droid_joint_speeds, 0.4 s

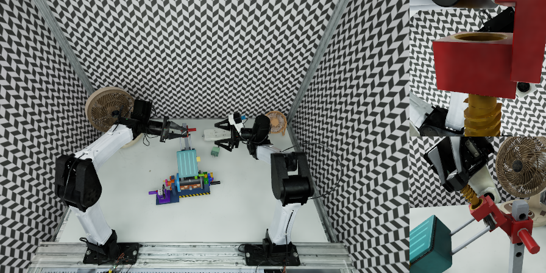R joints 4 109 66 50 -83 6, 409 -104 255, 4 100 0, 100 -4 0, 92. L joints -16 106 91 -28 69 -103, 384 33 289, -2 -97 -24, 82 -15 55, 21. Camera -114 -60 871, 64 1 -77, 1 -100 -1

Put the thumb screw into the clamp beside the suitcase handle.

[0.00, 0.00, 0.00, 0.00, 0.00, 0.00, 0.00, 0.02, 0.04, 0.00, 0.00, 0.01, 0.04, 0.91]
